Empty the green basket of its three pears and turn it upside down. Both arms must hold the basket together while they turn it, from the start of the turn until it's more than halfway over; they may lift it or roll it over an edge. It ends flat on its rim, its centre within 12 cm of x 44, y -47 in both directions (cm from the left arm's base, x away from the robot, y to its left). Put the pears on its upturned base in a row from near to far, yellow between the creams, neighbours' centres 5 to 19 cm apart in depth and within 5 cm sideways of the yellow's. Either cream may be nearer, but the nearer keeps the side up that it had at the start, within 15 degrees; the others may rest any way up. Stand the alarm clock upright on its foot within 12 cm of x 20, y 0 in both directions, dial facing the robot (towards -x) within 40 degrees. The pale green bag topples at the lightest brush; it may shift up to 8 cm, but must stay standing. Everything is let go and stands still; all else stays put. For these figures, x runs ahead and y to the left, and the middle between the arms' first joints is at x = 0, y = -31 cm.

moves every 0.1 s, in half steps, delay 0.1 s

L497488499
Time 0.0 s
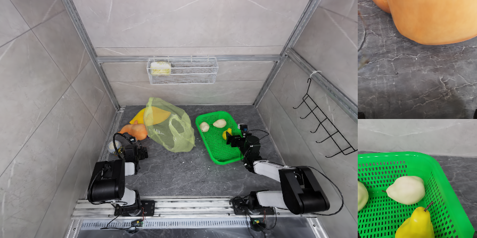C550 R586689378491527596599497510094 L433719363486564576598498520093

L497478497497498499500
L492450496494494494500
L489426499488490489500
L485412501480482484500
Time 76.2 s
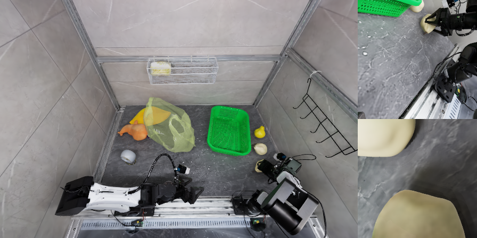C550 R626718335504579561579534450055 L524687300588532536548438437092

R499496504
R501496504
R503498503
R503496503
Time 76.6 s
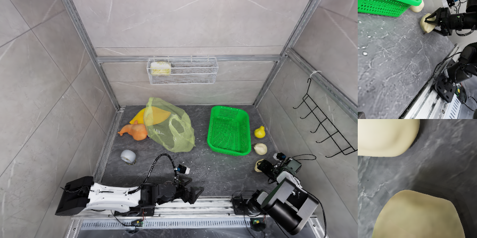C550 R626718335504579561579535450055 L524687300588532536548438437092

R503498501
R503496501
R503496501
R503496501
R503496501
R503498501
R503498501
R503496501
R503496501
R503498501
R503498501
R503498501501500497536 L505502503499496498460
R503498501501500497536 L508502506498494494460
R501486497501500497521 L522504509496490489471
R501476491 L531502517494482483491
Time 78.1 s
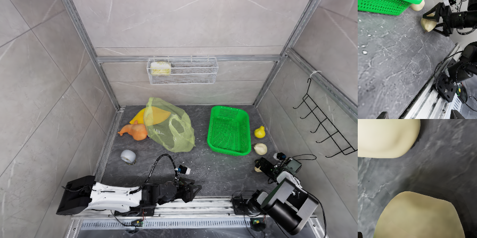C550 R626717336504578562580535450090 L525688300588532536548438438049

R500450481 L539502521492478477495
R497434472497498499500 L542494526492474471500
R489442468494496502500 L537480528494474468500
R477446463492492503500 L539470527495474466500
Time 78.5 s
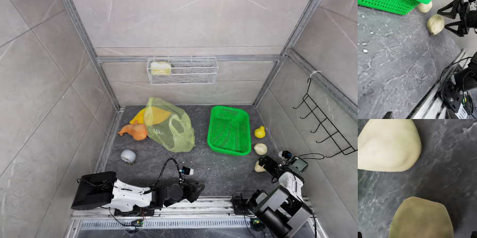C550 R630705335511575565581532450090 L530695302585531543552435445044

R470450460489490504500 L543462528496474463500
R468446460488490502500 L545464527494474464500
R455446486491488497500 L550472530494470462500
R443454506490486495500 L553476531491468461500
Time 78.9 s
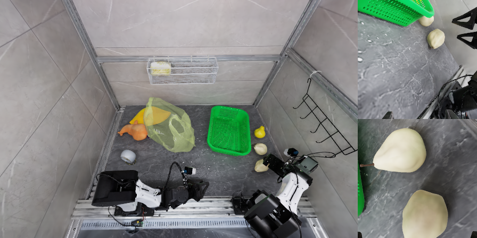C550 R628693331512575565583528452090 L537695305583523551550428452044

R432480529487488494500 L550478530492468463500
R441496543487496494500 L541478528492470465500
R451508550489506491500 L534478526491472467500
R485506537493514492500 L522484520494478475500
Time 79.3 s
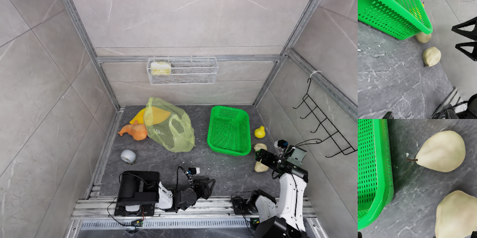C550 R614690338505577564591523465090 L545695308578514561545420460044

R494500546498518488500 L519492519493480479500
R494494557501516485500 L522498520494480481500
R474490574502510482500 L530504521493478479500
R484490560504510486500 L524504515494482483500
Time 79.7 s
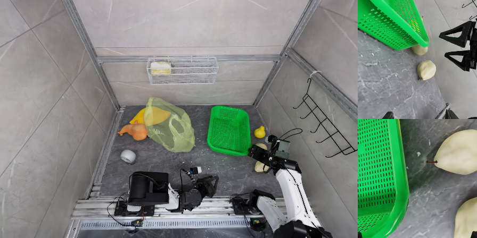C550 R607691346507579561592519465090 L550694311573509568541415466044

R491486562505512484500 L522504514494482483500
R486486564507512483500 L522504516492480484500
R471484577506506481500 L529508518492478482500
R479488562508506485500 L520512514494482487500
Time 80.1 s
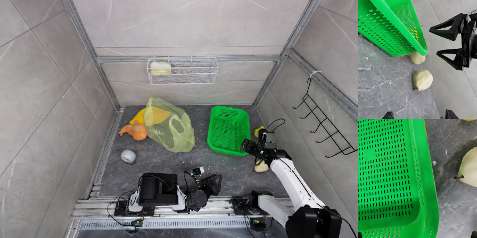C550 R600691355510580559593513466090 L554694313568504573536411471044

R483488563508508485500 L516514516494482487500
R478488566508508485500 L517516520494482487500
R463488578507504483500 L524514521492480484500
R474490561506504485500 L516514518494484487500
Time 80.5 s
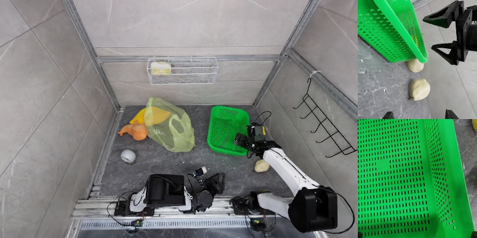C550 R594691365514579560594508468090 L559695316563502578532408476044

R478490560506506485500 L512516523494482487500
R475490563505506484500 L511516528494480487500
R462494576504502482500 L516518535493478485500
R473498558503502484500 L510518528492482490500
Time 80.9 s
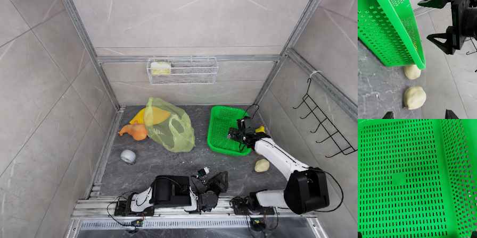C550 R587690375517578561595504469090 L562696318557499582526405481044

R477498556503502484500 L505518534492482490500
R474496560502502482500 L505520540492480490500
R461496572502500480500 L509526546492478490500
R469504553501502483500 L506530536494482494500
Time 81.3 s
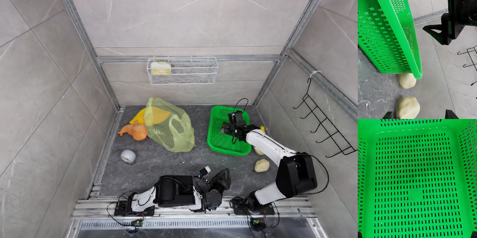C550 R580688386519576563596500472090 L565695322550497586519403485044

R474508547498502482500 L504530537492482494500
R474508549498502482500 L506530538492480494500
R464506563497502480500 L510528543491478492500
R473512545496502482500 L506532536492482496500
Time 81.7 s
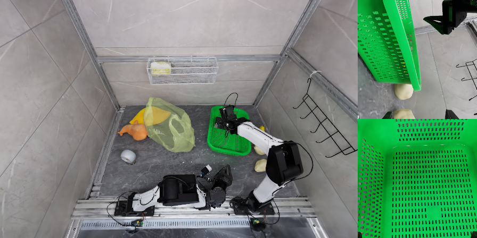C550 R573687396521574564596496474090 L567695327543495590512401489044

R474514542496500480500 L503536535493482498500
R475516544494500477500 L505536539492480496500
R467512558494500477500 L510536541492480494500
R472516543493500479500 L506534536493482498500
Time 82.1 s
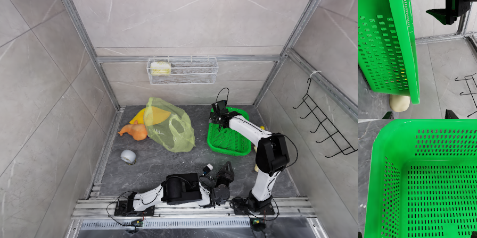C550 R564686407523572566597492475090 L570696332535495594504400493044

R479520532492498477500 L502534531492484501500
R487522525490500478500 L501534527492486503500
R488520527492500477500 L502534525492488503500
R489522523491500480500 L500534525495488504500
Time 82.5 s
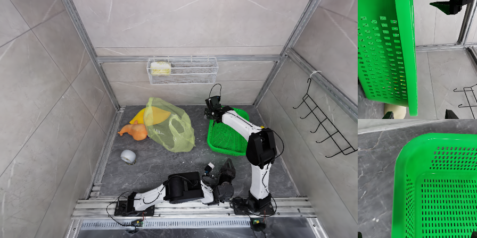C550 R560686413524571566597489476090 L571696335530496595500400496044

R492526513491500480500 L499536522496490506500
R495526510492500482500 L498536520496490506500
R498526507492500482500 L498534518496492506500
R500526506492500484500 L498530518496492506500
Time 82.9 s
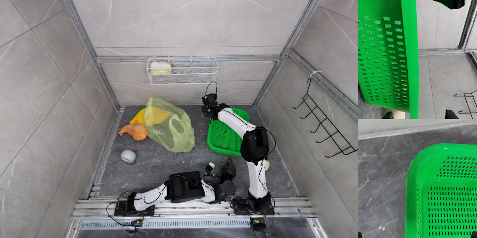C550 R558686416526571566596486477090 L572697336527497596499400497044

R498524507492500484500 L497530516496492506500
R498524507492500484500 L497530516496492508500
R498524507494500483500 L499532515496492508500
R503526501492500484500 L496532514497494509500
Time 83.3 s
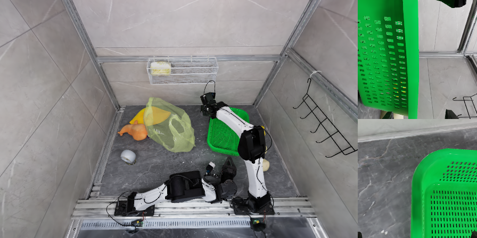C550 R556686418526571566596485478090 L572697337525497597497400498044

R505528496493502485500 L496532512499496509500
R507526496493502485500 L495532510499496509500
R507526496494502487500 L495530510499496509500
R507526496494502487500 L495528510499496509500
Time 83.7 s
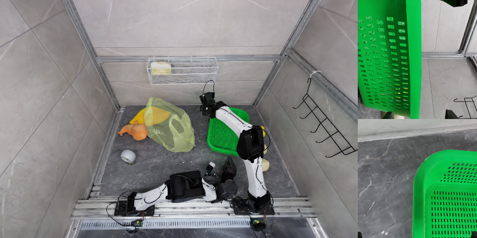C550 R556686418527571565596483479090 L572699338525498597498400498044

R507526496496502487500 L495520510498496507500
R505524496496502489500 L498512507
R503514497497500492500 L501506502
R503508497
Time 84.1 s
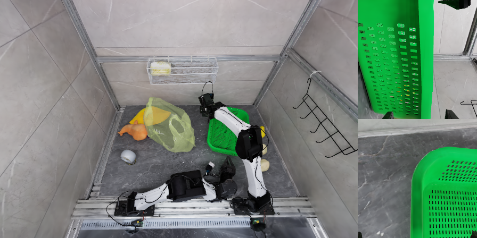C550 R556689418530571564595479478090 L571700339523499597501400499044

R503504497 L499504498
R503504497
R503506497
R501506497
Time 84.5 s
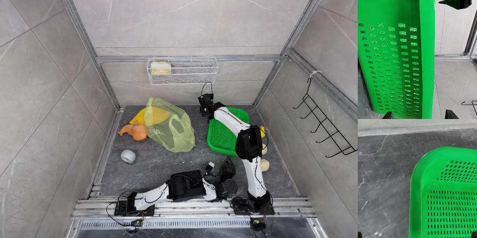C550 R557689418531571564595477479090 L571701339523499597501400499044

hold
hold
hold
R511516513500500500495 L504492520500500500495
R522534527500500500495 L509480539500500500495
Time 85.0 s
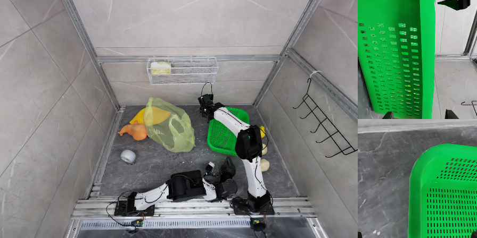C550 R557690418531571563595477479089 L571701339523499597501400499042

R519532525501500502492 L509480539
R519546525501500502492 L513482544
R513548521501500504492 L517488537
R507548521502500506492 L520488533500506500500
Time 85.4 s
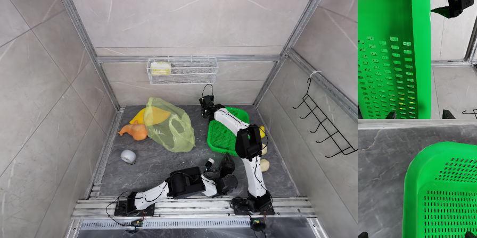C550 R560696420533571563594475479076 L572698346520499598501400499040

R501540521502498506492 L518494528500506500500
R500534519502498506492 L515500525500506500500
R501528515504498505492 L515500520500506500500
R500526513504500505492 L516500518500506500500
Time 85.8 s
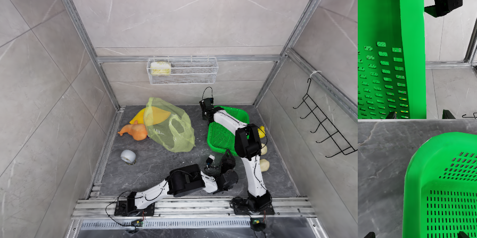C550 R560701420532571563595475479066 L573698350520499598501400499040

R500526513502500506492 L515496518500506500500
R498520513502500506492 L515496518500506500500
R500524513502500506492 L512496517
R501526510502500506494 L512498517
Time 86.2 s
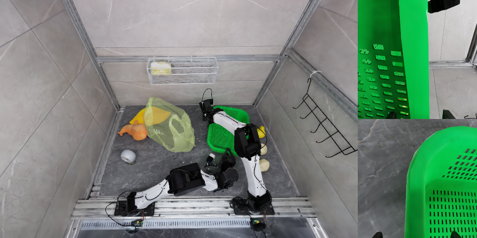C550 R560703421532570563595475479054 L573698352521500598502400499040

R501522508 L510496511
R501516508 L510496509
R501510510 L509494508
R501508510 L509494508
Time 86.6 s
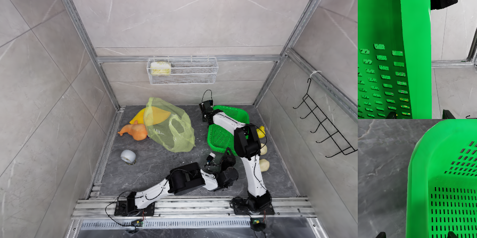C550 R560705421532570563595476479051 L574699353521500598502400500040

R501508508 L507494508
R501508508 L507494508
R503508508 L506494506
R502508506 L506496504
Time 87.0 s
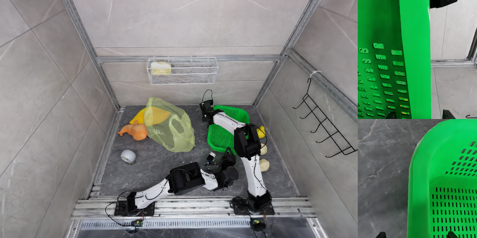C550 R560705421531571564595477479051 L574698353522500598502400499040

R499504503 L503498501
hold
hold
hold
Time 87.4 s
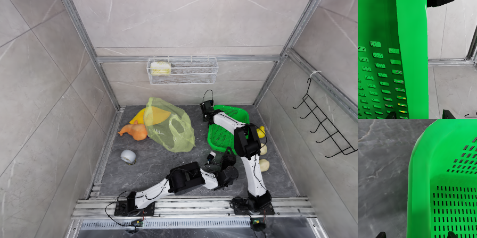C550 R560706422531571564595478479051 L575698354523500597501400499040

R498500501500500500495 L499500498502500499460
R498498501500500500495 L499500498502500499460
R498498501500500500492 L499498498502500499483
R497500499500500500492 L499498498500500500488
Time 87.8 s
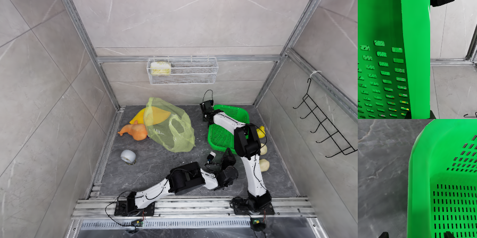C550 R560706422531571564595478479044 L575698354523499597500400499013

R499498498500500500492 L499498498501500502488
R499500498500500500492 L499498498501500502488
R500500500500500500492
R500500500500500500492
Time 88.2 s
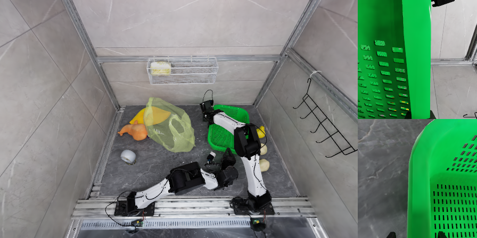C550 R560706422531571564595478479032 L575698354523499597500400499013

R499500498500500500492
R499500498500500500492
R500500500500500500492
R500500500500500500492
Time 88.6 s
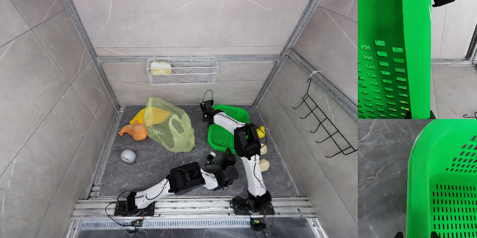C550 R561706422531570564595477478021 L575698354523499597500400499012

R497502499498498501492
R497502499498500501492
R501502497498502501493
R501502497498502501495
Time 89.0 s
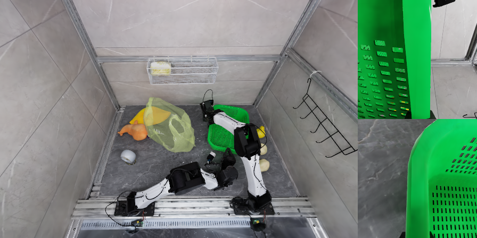C550 R560705422531570564595477479016 L575698354523499597500400499012

R501502497498502501495
R501502497498502501506
hold
R501504497
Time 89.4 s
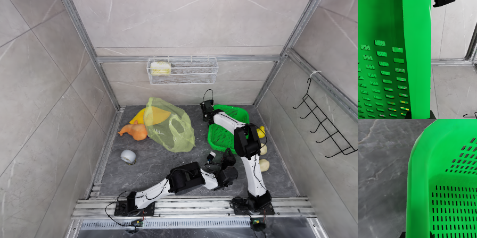C550 R560705422531570564595477479016 L575698354523499597500400499012

R499504498
R499506498
R501506497
R501506497
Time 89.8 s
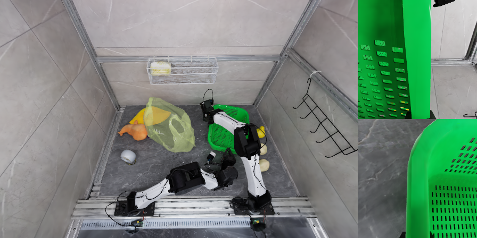C550 R560705422531571564595477479016 L575698354523499597501400499012

R501506497
R499506498
R501506497
R501506497
R501506497
R499506498
R499506498
R501506497
R502504499
R501504497
R499506498
R499504498
R499504498
R499504498
R499504498
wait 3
R500490500502500506500 L500494500502500506490
R498478501502500512500 L500490500504500511490
R496452501505500521500 L500478500506500523490
R494426500509500533500 L500464500508500535490
R494398500512500547500 L500450500512500549490
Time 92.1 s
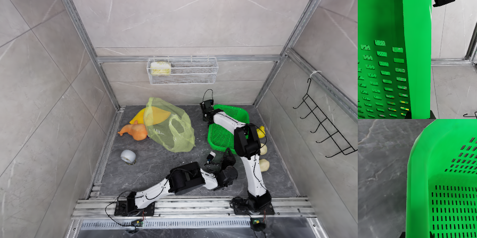C550 R561704422530571564595480478016 L575698354524499597503400498012

R492380501514498554500 L500440500515500556490
R487402500513496544500 L498452501513498546490
R485398499513494546500 L497454503513498546490
R485392499516494547500 L497452503514496548490
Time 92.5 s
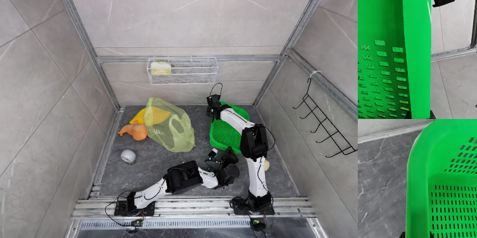C550 R562693422517574565597500474016 L576692353525500597523403494012

R489380497518494555500 L497448503517496556490
R489374497520494559500 L498448501516498560490
R492380496522494560500 L497454503518498559490
R494388496522494560500 L497460503518498559490
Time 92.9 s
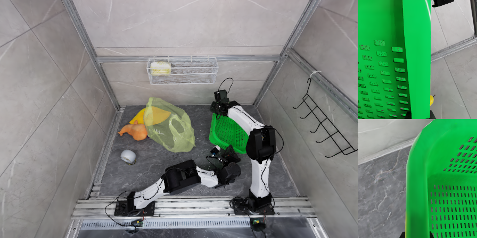C550 R564681422500573569593525474016 L576688353526501597547412488012

R498394494524494559500 L497468503517498558490
R498398494524492559500 L497470503517498558490
R500404494524492559500 L497474503517496558490
R500408494524492559500 L497476503517496558490
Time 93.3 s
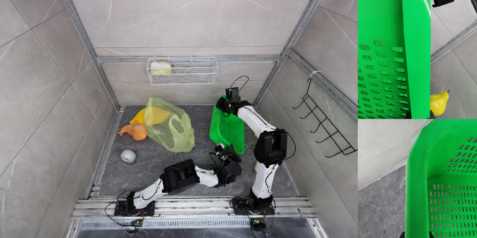C550 R568673422483566574583550475016 L576686353527501596567428482012

R503412495524492559500 L495480504518496559490
R506416494524494559500 L495480504518496559490
R510420492524494557500 L495482504518496559490
R514422491525494557500 L495480504517496558490
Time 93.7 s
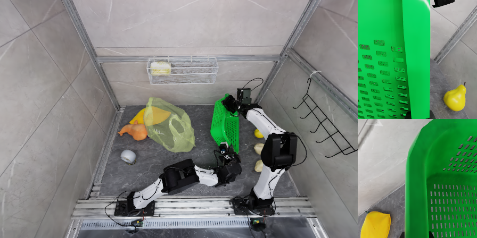C550 R573666421467553578565573478016 L576686354527502596584451477012

R517426488525494555500 L495480504518498555490
R521424487525496555500 L495478504518498553490
R523426486524498553500 L497476503518498553490
R525432485522496554500 L496478501518498555490
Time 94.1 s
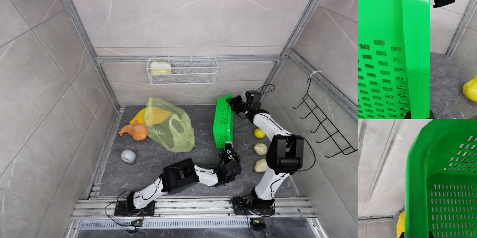C550 R579662420455536582543589484016 L575686354527502596594476475012

R527440485522496554500 L496482501517498558490
R530446483522498554500 L496484501517498558490
R528456484519498551500 L496490501516498554490
R525462485517498545500 L498494501514498548490
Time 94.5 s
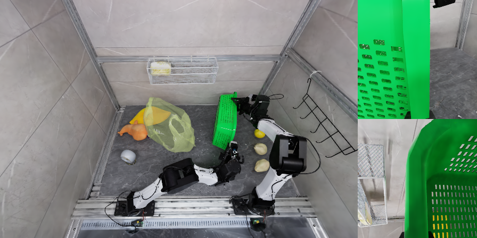C550 R587659419449516584517598491016 L575686355526502596596503474012

R517468488515498537500 L498496501513498540490
R504470492513498525500 L498494501509498527490
R504470492511498520500 L500496500509500520490
R504472492510500518500 L503496501508500518490
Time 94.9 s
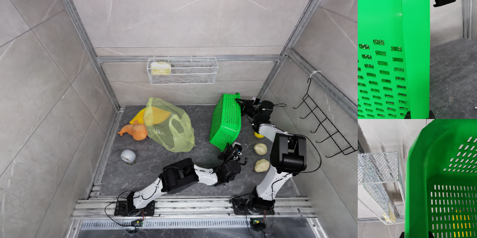C550 R590659418446505584502600495016 L574687355524503597595521476012

R509472490511500520500 L503496501508500518490
R512472492513502519500 L504496501508502518490
R510472492513502519500 L504496501508502516490
R506470494511502515500 L506494500506502513490
